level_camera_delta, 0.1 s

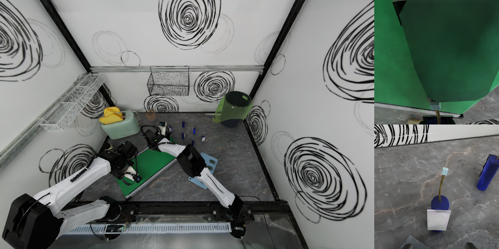R -149 732 543, 28 41 87, 96 -5 -28, 45. L -363 712 250, -30 94 17, -49 0 -87, 19. Camera 801, 0 77 64, 100 0 0

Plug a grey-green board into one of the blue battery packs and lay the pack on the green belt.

R502489504504503500501 L500500500500500500481
